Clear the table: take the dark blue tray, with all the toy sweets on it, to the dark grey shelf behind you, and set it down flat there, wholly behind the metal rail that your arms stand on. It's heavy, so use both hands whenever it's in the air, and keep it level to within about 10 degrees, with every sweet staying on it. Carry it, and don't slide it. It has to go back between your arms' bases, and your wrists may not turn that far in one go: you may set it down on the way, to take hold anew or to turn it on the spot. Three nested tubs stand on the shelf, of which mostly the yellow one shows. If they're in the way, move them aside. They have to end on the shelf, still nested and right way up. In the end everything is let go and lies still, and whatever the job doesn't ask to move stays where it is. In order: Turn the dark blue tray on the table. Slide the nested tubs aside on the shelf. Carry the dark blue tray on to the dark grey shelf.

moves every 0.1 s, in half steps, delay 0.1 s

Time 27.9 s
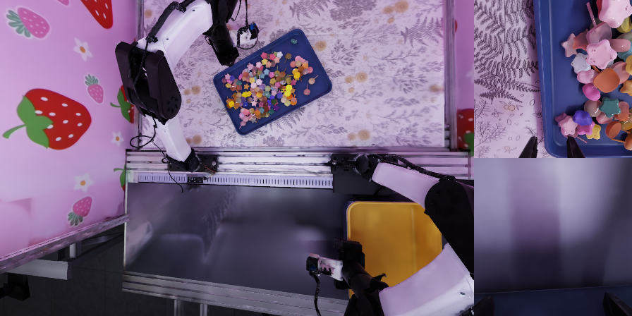C580 R552660172498600505501495600084 L463660335502600498540498408023

R520498509496502493500
R518498508497500494500
R518498508497500494500
R518498508497500494500
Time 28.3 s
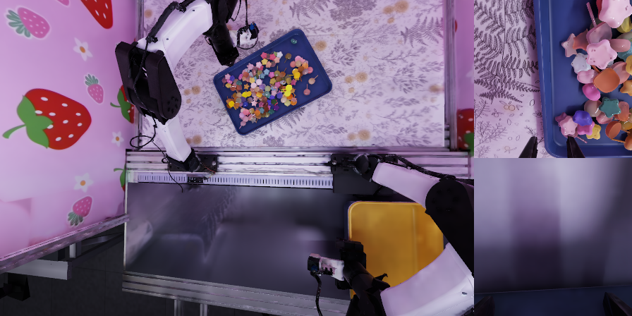C580 R553660172498600504501496600084 L463660335502600498540498408023

R517498506497500494500
R513500505
R507500502
hold
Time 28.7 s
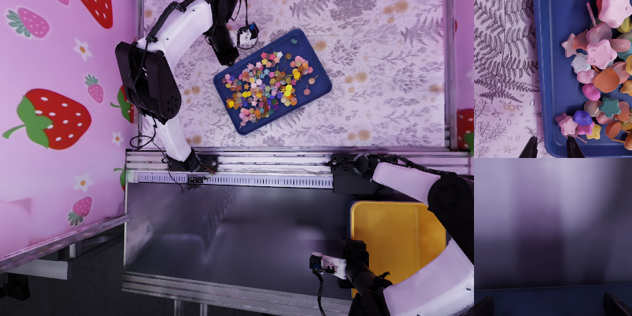C580 R554660173500600503501497600084 L463660335502600498540498408024

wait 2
R477496508
R453490517
R430484528
R411478537
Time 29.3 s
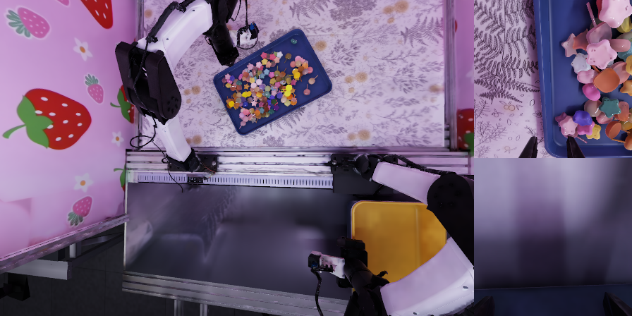C580 R551660174504600503503497600084 L463660335502600498540498408023

R407472539500494506500
R413468545500492506492
R415466550498490507492
R419464557498488507495
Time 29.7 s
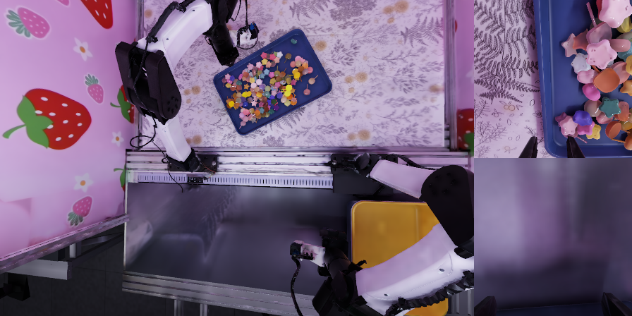C580 R539658182505600503505496600077 L463660335502600498540498408024

R438470542500488508500
R449474551501486507489
R452476562501484507489
R447474578501484507494
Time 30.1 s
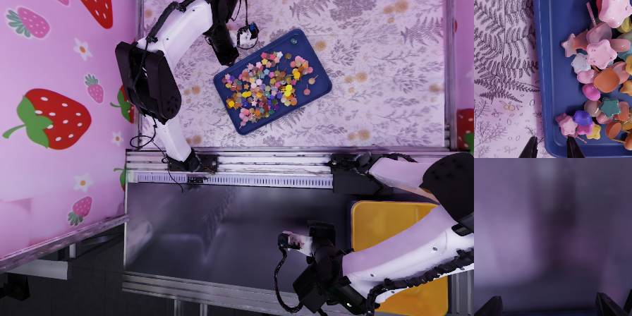C580 R531654191504600501502499600067 L463660335502600498540498408024

R457482568503488506500
R464486570506484503490
R466490574506480503490
R461486590506480503495
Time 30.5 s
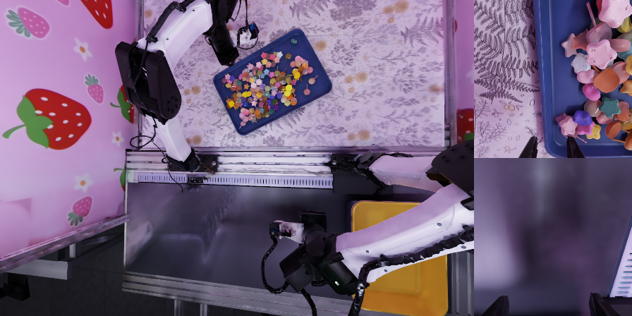C580 R525652201504600500499500600058 L463660335502600498540498408024

R467486573506484506500
R470486570506480506490
R470488576507478504490
R464488592506478503494
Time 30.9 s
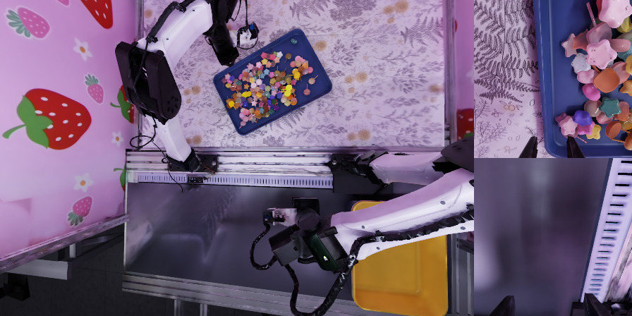C580 R521651210503600500494500600048 L463660335502600498540498408024

R468488577506482503500
R475490576506478503489
R478490579507474504489
R475488593507474504494
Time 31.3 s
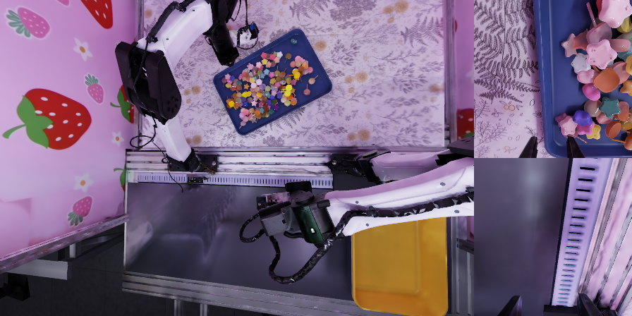C580 R517650221503600500489501599038 L463660335502600498540498408024

R481490576507478504500
R488492578507476502490
R491494583507476502490
R492494599507476502495
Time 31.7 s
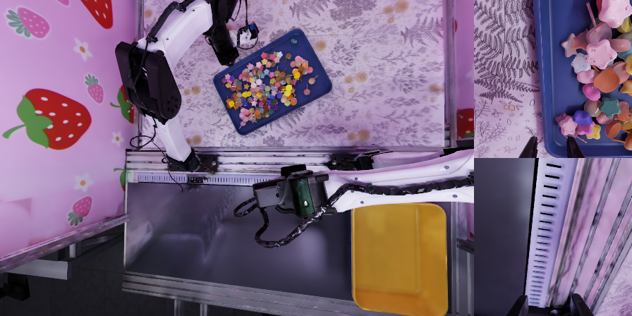C580 R515649234502600500482501598029 L463660335502600498540498408024

R494494580507478502500
R502498578507476502500
R508500584507474502500
R510502598507476502500
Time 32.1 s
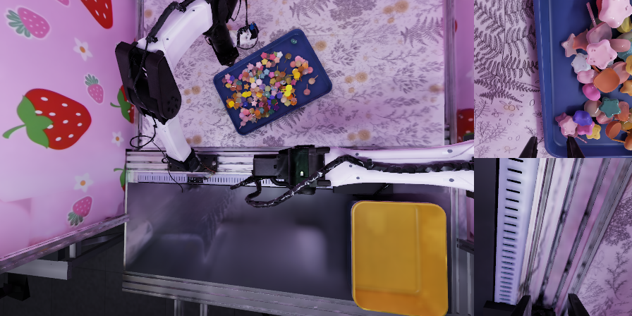C580 R515649244502600499476501597029 L463660335502600498540498408024

R507500579507480502500
R509504574507476502500
R515506580507476502500
R520510594506476503500
